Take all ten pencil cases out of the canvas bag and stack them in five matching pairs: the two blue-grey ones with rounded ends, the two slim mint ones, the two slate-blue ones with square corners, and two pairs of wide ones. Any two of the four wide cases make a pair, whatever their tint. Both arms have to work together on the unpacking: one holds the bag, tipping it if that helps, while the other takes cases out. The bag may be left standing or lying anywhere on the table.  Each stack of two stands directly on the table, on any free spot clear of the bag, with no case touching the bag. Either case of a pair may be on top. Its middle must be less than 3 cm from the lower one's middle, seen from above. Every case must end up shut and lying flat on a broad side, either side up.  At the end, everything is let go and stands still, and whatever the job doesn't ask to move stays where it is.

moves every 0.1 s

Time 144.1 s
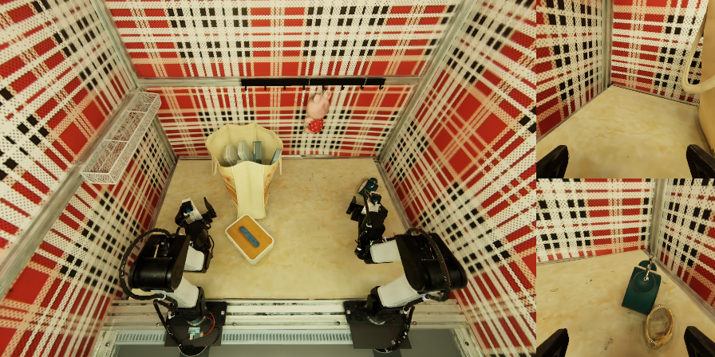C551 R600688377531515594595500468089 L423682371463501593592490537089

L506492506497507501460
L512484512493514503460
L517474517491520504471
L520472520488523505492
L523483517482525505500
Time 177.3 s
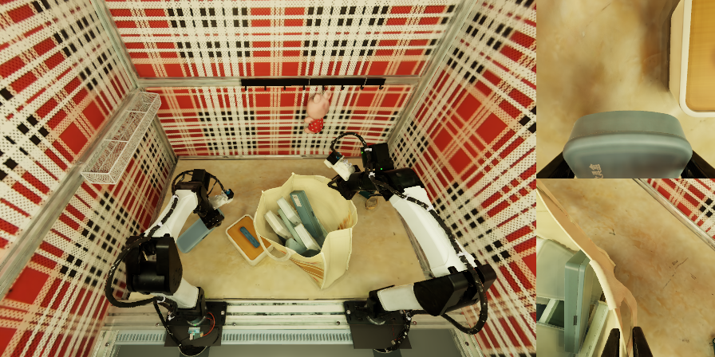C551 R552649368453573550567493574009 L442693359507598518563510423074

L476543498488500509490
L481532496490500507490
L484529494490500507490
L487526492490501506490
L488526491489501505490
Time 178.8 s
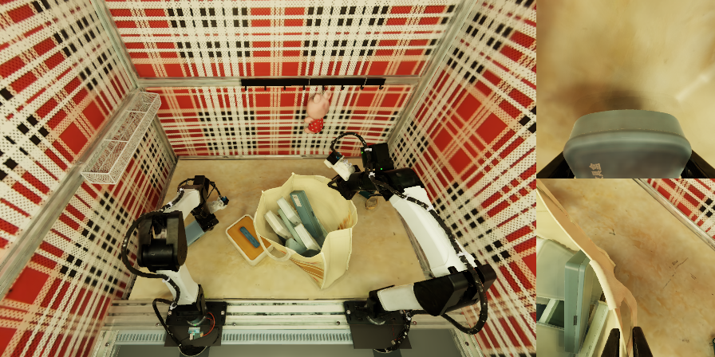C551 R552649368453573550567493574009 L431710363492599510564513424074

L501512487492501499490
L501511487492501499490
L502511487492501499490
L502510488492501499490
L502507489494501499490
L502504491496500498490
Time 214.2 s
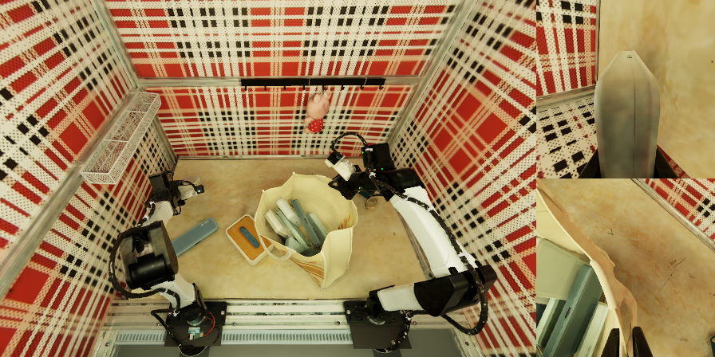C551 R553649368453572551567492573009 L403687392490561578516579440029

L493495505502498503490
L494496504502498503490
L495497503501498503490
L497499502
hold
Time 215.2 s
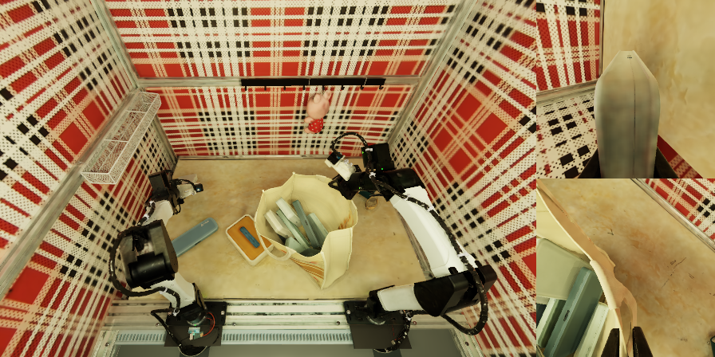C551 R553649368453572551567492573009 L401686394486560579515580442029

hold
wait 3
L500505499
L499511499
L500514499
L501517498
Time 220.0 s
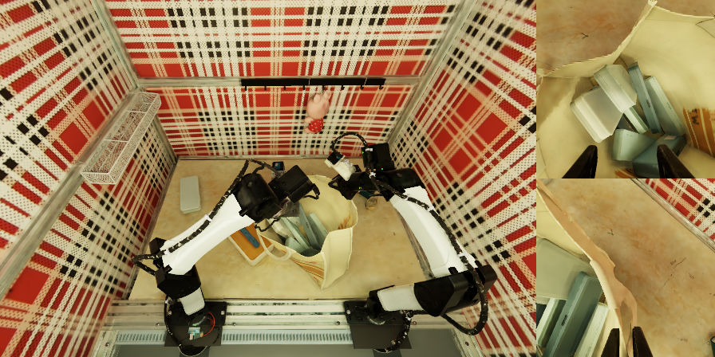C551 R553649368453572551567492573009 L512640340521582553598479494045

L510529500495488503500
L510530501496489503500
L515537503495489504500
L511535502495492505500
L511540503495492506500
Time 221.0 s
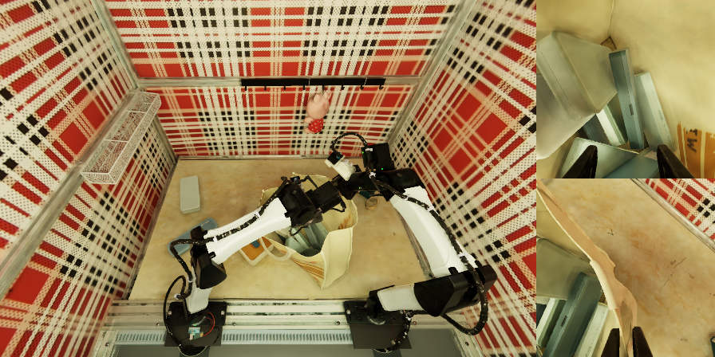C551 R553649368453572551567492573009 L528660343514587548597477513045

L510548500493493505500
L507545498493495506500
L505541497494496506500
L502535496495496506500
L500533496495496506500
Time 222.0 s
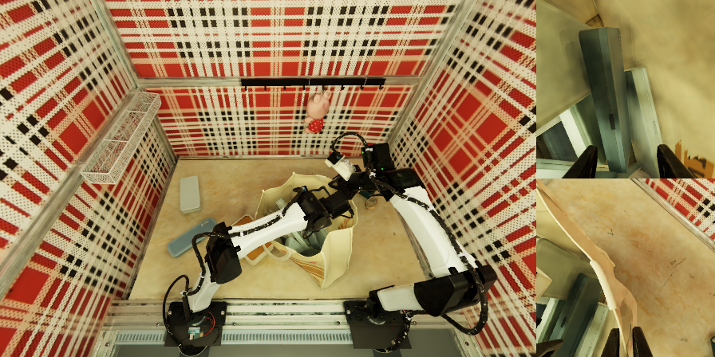C551 R553649368453572551567492573009 L538675346513589544595476521045

L492526494495498508500
L492526495495498508500
L490523494496498508500
L489519494496498508500
L488516494496499507500
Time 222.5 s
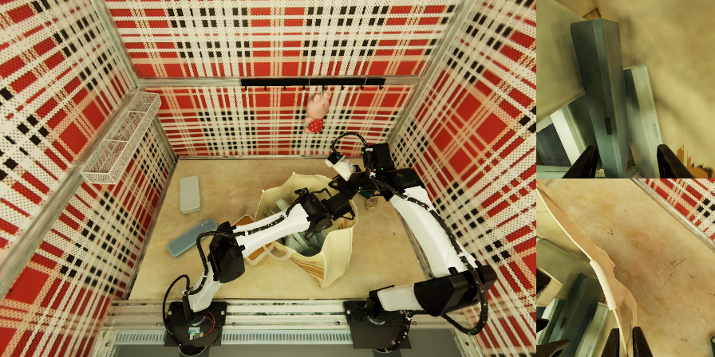C551 R553649368453572551567492573009 L539678346512590543594476523045

L487516494496499508500
L487516494496499508500
L487516494497499508500
L488515494497499508500
L489511495497500507500
L492507496498500505500
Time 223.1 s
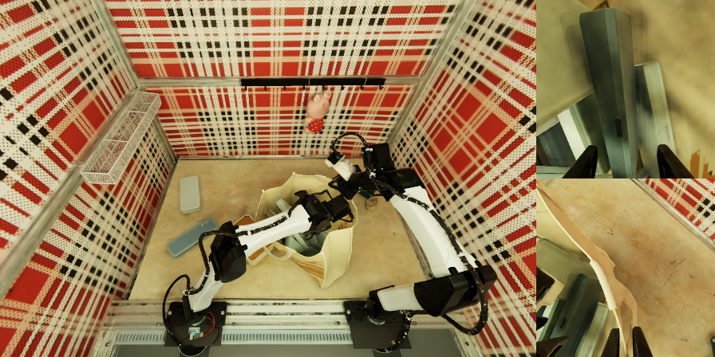C551 R553649368453572551567492573009 L537682345507591540595482524045

L495503498
L498500499
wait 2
L501498501
L501498501
L501498501
L501498501
L501498501
L501498501
L501498501
L501498501
hold
L501498501
L501498501
hold
L500498501
L501505502502502498500
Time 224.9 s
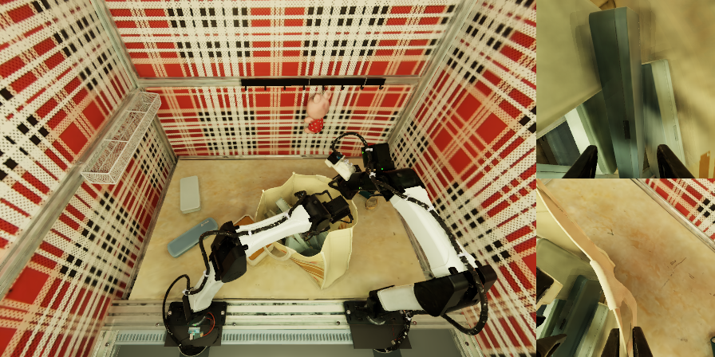C551 R553649368453572551567492573009 L536683344505592539596484524045

L501512504503505498500
L500517506503506498500
L501512509504505497500
L504499509504503495500
L504495510504502494500
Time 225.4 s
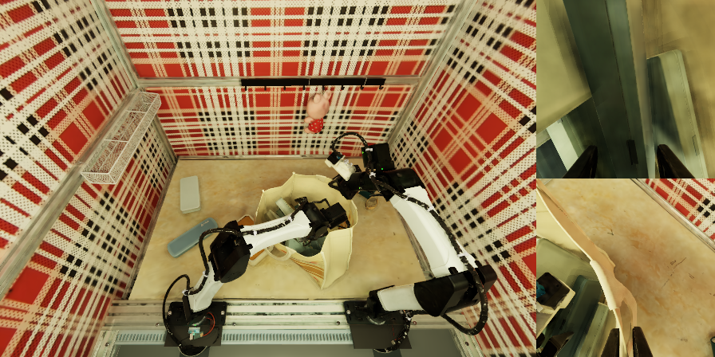C551 R553649368453572551567492573009 L537692345506591540597485519045

L501497510503501495500
L498501510502501497500
L497498509502500497500
L498498508502500497500
L498501507
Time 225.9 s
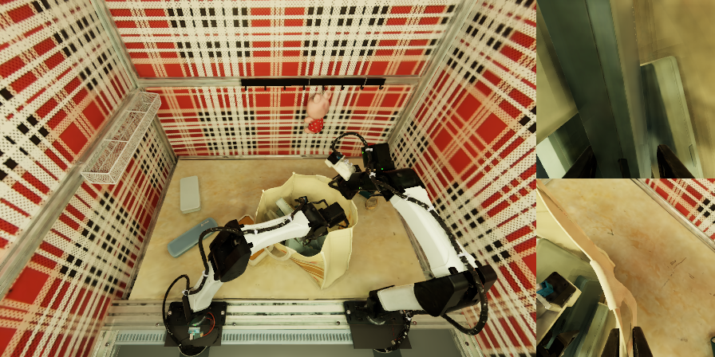C551 R553649368453572551567492573009 L538693347508591541597483518045

L497503507
L497504508
L497504508
L497502506
L496502505
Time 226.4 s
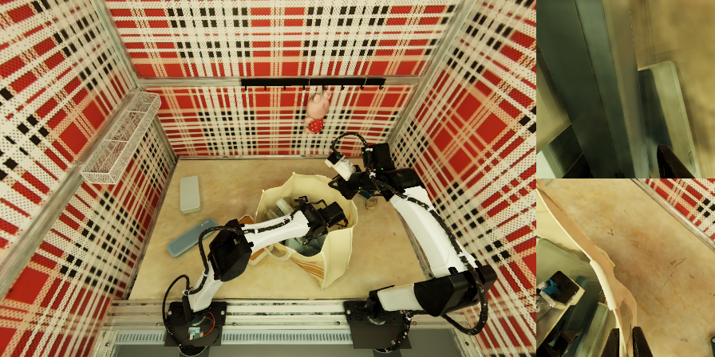C551 R553649368453572551567493573009 L538694348510590542597481518045

L496503504
L496503504
L496502504
L496501503
L498499502
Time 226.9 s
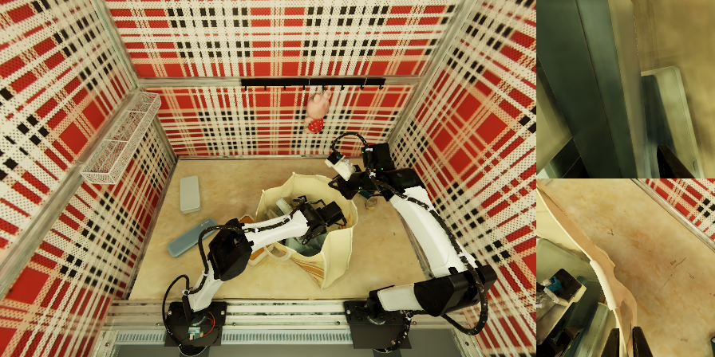C551 R553649368453572551567493573009 L538696349510590542597481518044

L498498499
L498497498
L498497498
L498497498
L499497499
L499497499
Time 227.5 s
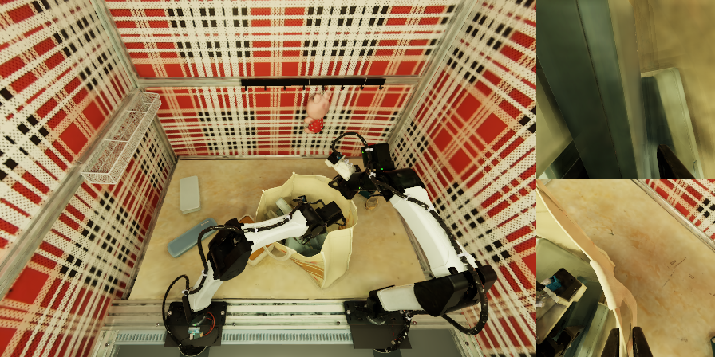C551 R553649368453572551567493573009 L538695349510590543597481518044

L500498499
hold
hold
hold
L501499500499500500460
L501499500499500500460
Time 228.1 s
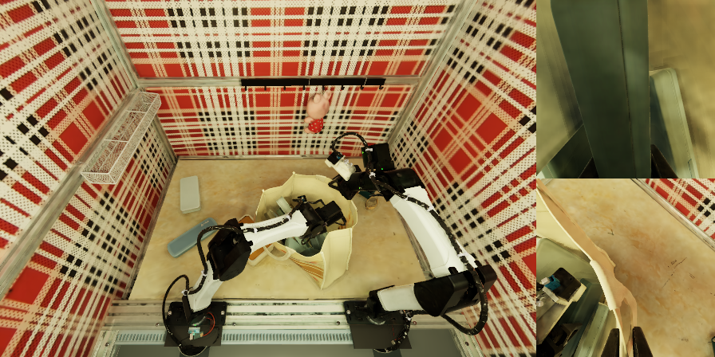C551 R553649368453572551568493573009 L538695349511590542596480519028

L499499500499501501473
L498500500500501502474
L498490498500502499474
L498479496500502496490
L498469494500502493490
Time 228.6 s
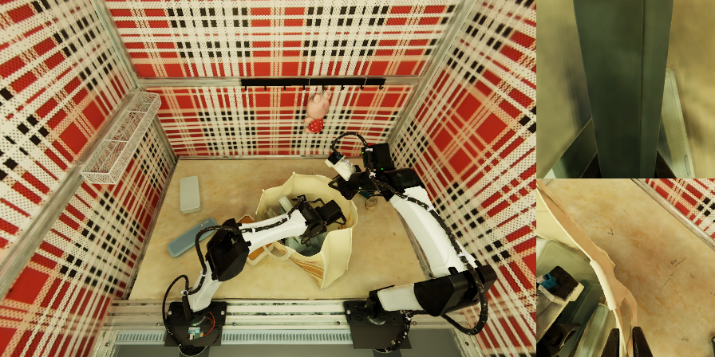C551 R553649368453572550568493573009 L538692348513590542596478518026

L499463494501501491490
L498458494503500491490
L499456493504499492490
L496446491507500494490
L494435489511500496490
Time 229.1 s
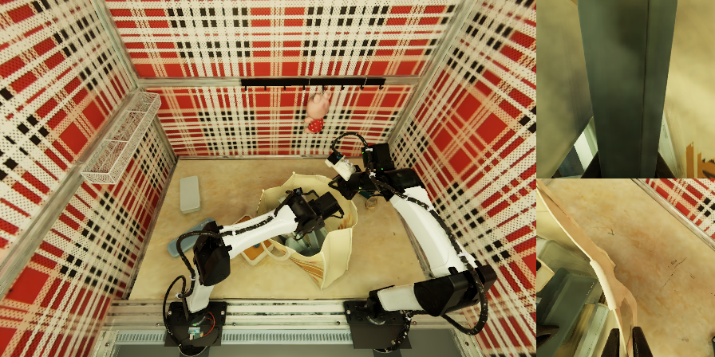C551 R553649368453572550568493573009 L534676346518588544595472516026

L490425486515502498490
L486422483518503500490
L479424484518505503490
L474428488519506505490
L466432496519507507490
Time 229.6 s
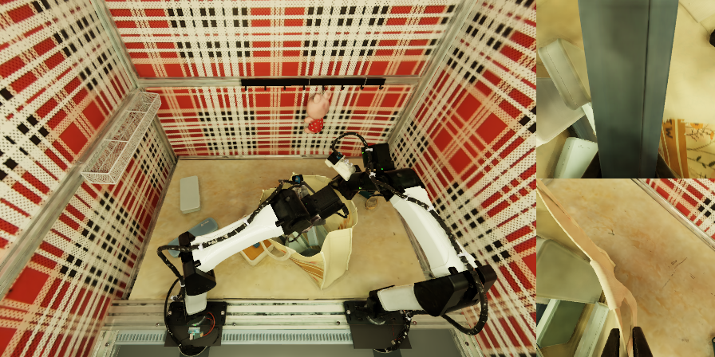C551 R553649368453572550568493573009 L528647339523578557596471502026

L460435501519507509490
L454439507518507510490
L450441512516507510490
L445448515515506511490
L442452518514506512490
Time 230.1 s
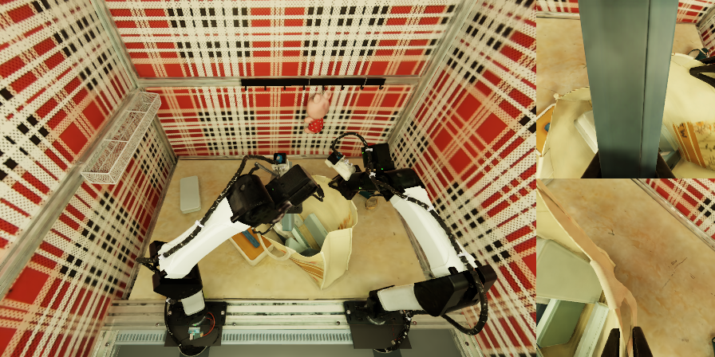C551 R553649368453572550568493573009 L509624341522570568597482487026

L461469512510504509490
L482483508507503505490
L500495505504502503490
L507500505
L509500505
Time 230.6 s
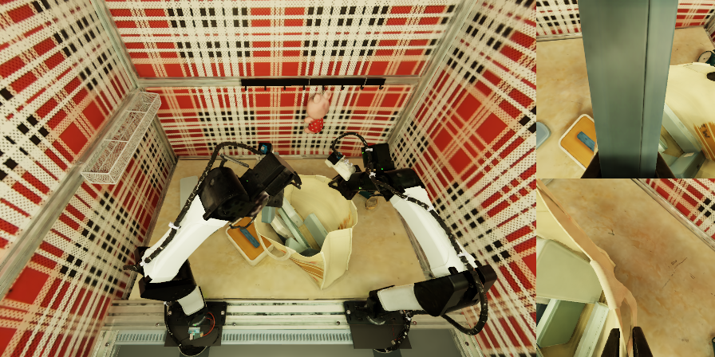C551 R553649368453572550568493573009 L499619342520568571598491481026

L510499506503499498490
L509499507502498497490
L509499506502498498490
L507500504
L505499503
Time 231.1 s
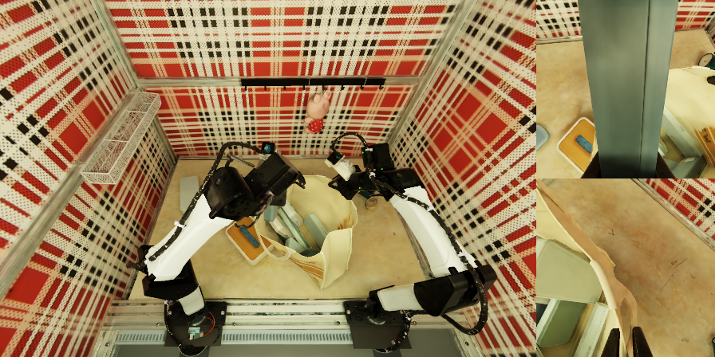C551 R553649368453572550567493574009 L501619344519567572598491482026

L502497501
L500497500
L500498499
L500498499
L499498499
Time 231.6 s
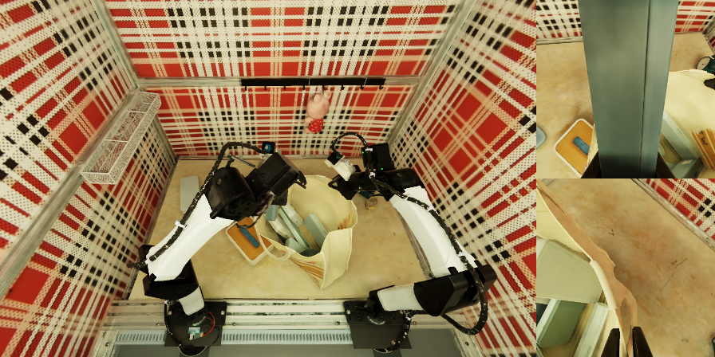C551 R553649368453572550567493574009 L502618344520566573598489483026

hold
hold
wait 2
L486496505501501504490
L473491510502502507490
L461486514503504510490
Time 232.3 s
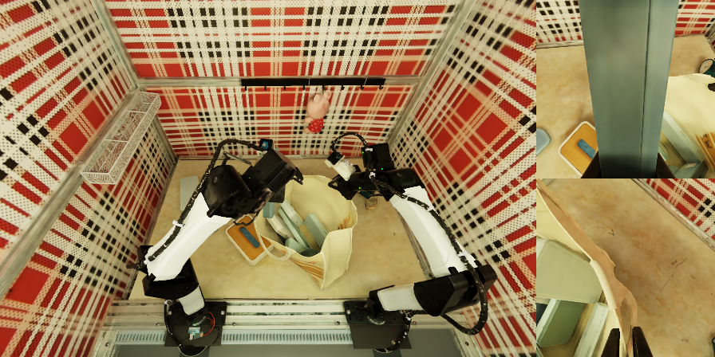C551 R553649368453572550567493574009 L498617347517565574598492484026

L467489509503504508490
L470496510501506511490
L472504514499506514490
L470511523497506517490
L480512517496505513490
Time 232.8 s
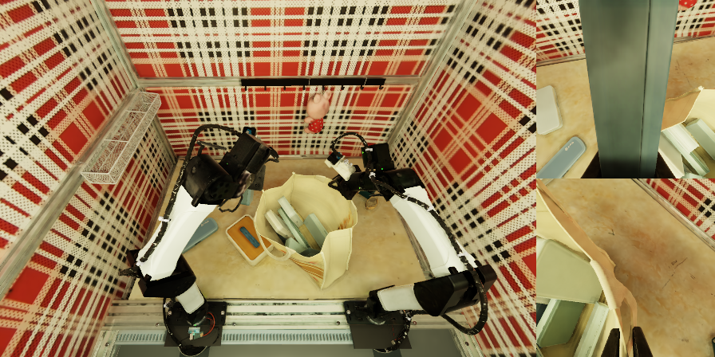C551 R553649368453572550567493574009 L484615355507564576599506485026

L489520519494506513490
L495527523493506514490
L494535531492505516490
L497528526493504512490
L499527526494504511490
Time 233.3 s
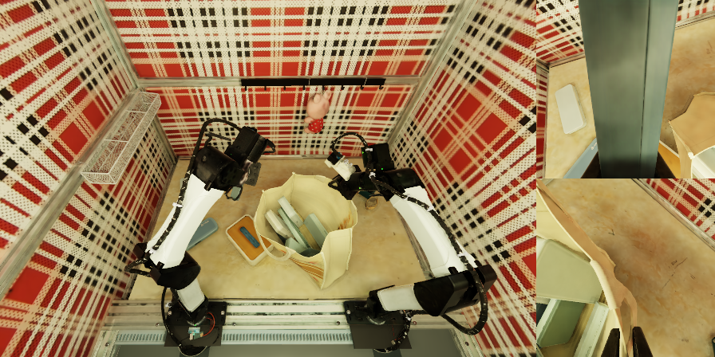C551 R553649368453572550567493574009 L479623364496570572596523483026

L499526527495504510490
L496531532494503512490
L498527526495503509490
L498529527495503510490
L496530528495503510490
